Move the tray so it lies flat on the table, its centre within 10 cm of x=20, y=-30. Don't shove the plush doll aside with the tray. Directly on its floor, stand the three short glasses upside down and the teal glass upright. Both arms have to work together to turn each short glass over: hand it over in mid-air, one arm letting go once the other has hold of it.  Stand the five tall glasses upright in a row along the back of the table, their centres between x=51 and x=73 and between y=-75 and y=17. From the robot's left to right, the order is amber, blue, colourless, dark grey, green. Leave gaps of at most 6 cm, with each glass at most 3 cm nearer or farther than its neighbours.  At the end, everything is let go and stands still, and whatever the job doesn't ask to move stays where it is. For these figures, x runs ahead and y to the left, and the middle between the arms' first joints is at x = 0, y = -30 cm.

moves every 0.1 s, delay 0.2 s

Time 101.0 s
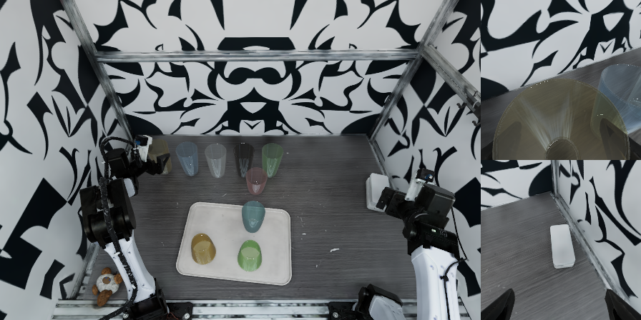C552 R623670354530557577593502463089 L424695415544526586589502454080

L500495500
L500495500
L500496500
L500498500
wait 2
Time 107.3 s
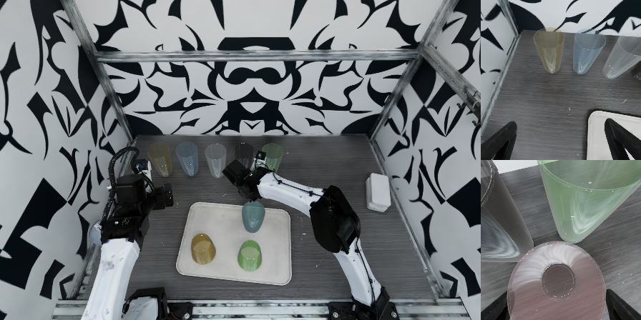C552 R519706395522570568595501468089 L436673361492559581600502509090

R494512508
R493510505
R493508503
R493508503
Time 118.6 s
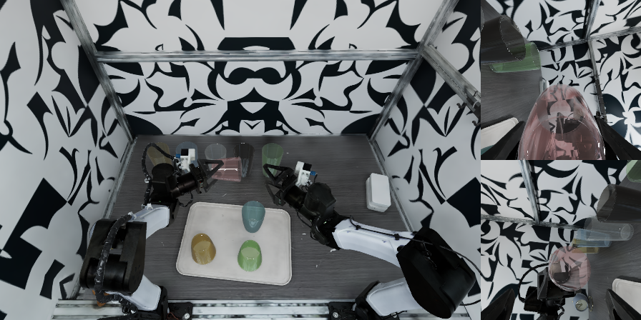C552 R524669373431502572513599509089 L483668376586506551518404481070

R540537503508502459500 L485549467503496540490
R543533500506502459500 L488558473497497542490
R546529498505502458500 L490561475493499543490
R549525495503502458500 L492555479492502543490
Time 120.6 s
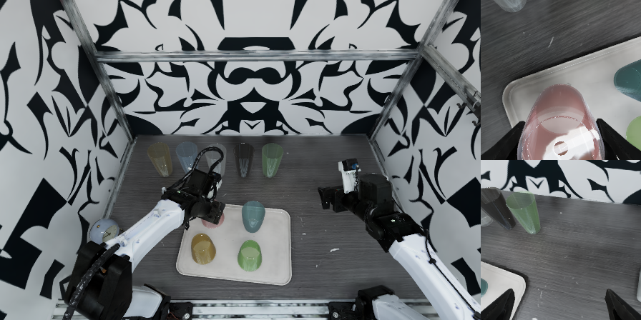C552 R575672365479556580597504523089 L479700356519590540590500457070

R503502502 L497513496497501502490
R501503501 L498511496497501502490
R501502501 L499506498
hold
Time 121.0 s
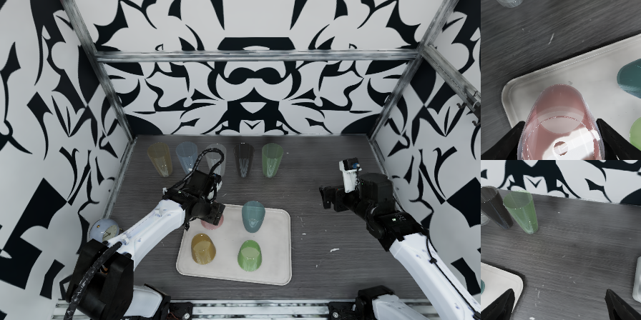C552 R576671365481557580598502522089 L479702355518590539590501457070

hold
hold
hold
L500504500500500501490
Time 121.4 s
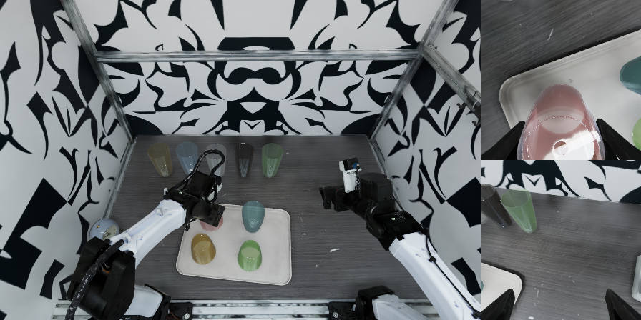C552 R576672365481557580598502521089 L478704355517591537590501456070

L500508500500500502490
L501513501500500503490
L501517500500500503490
L500515500
L500511501
L501505502
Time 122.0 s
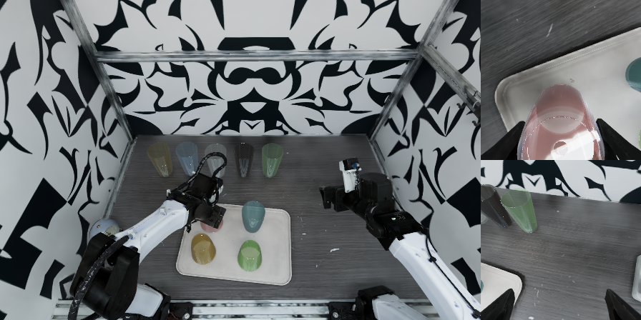C552 R576672365481557580598502521089 L478708355515592536590503456070

L501504501
L500504500500499501521
L499504499500499501521
L499504498499499501518
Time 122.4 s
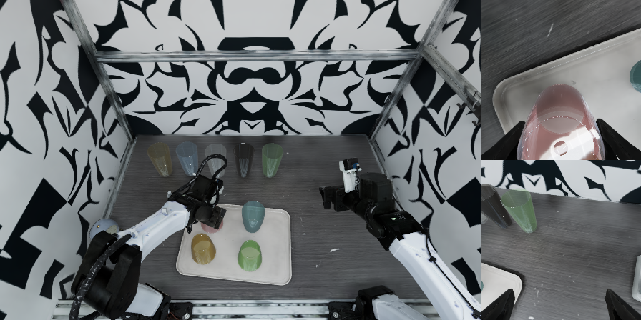C552 R576672365481557580598502521089 L479709355515591538590503456071

L499504498
L499496496
L498488495
L497476492
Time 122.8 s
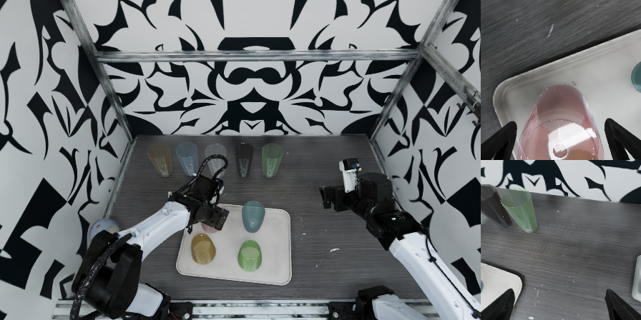C552 R576672365481557580598502521089 L479709355514591538590504456089

L497463492
L496453495506498497500
L494452495510496495500
L486454497514493494500
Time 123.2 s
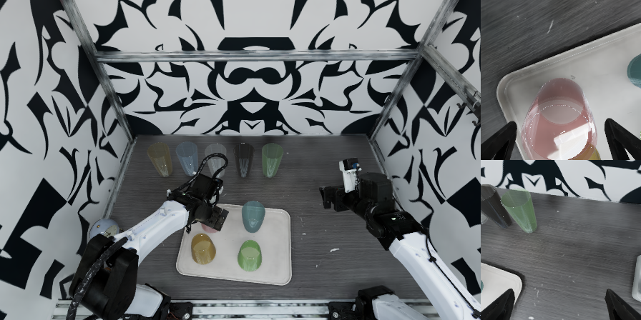C552 R576672365481557580598502521089 L478705354514592537590505456090

L480454502517491493500
L472457508519489492500
L466459515522488491500
L466460519522488491500
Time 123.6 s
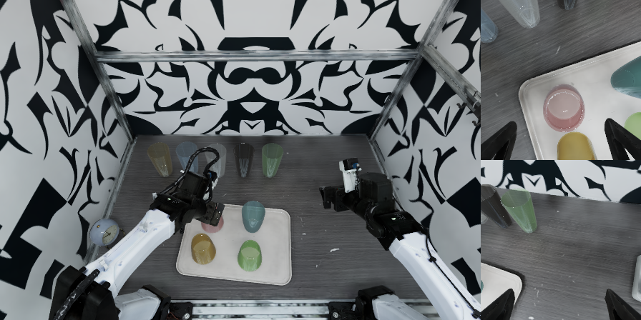C552 R576672365481557580598502521089 L475690353518584552592505460090

L470460520523490491500
L478462519521493492500
L483464516520495492500
L492472511514499494500
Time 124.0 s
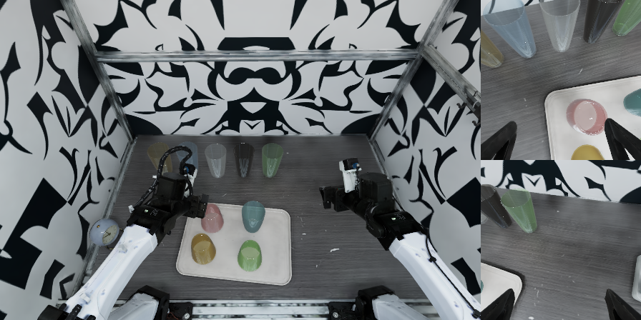C552 R576672365481557580598502521089 L464680358514570570597505475090

L498480507510501496500
L502486504506502497500
L502490503505502498500
L501491502504502498500
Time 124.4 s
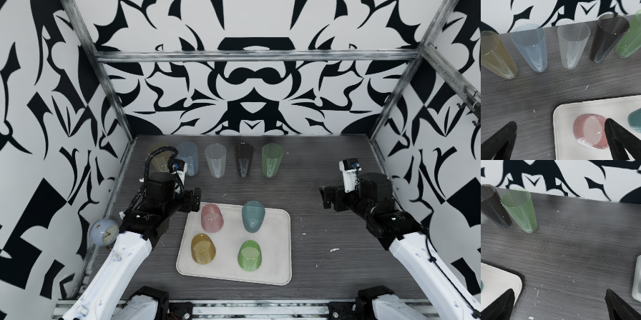C552 R576672365481557580598502521089 L461675361514561578598503480090

L501491502504502498500
L501492501503501499500
L501494500
L500497500
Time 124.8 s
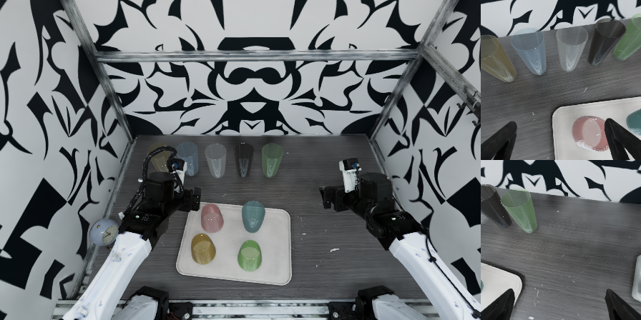C552 R576672365481557580598502521089 L461674361516560579598502479090

hold
hold
hold
hold
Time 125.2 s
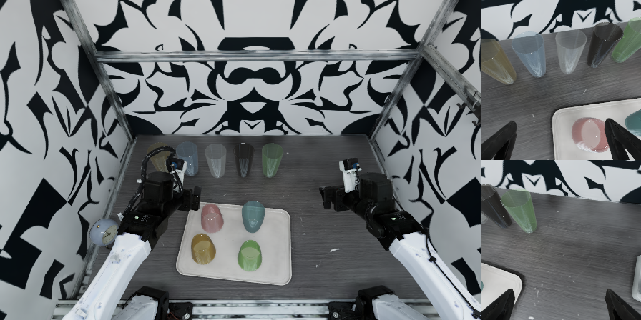C552 R576672365481557580598502521089 L461673361516558580598502478090

hold
hold
hold
hold
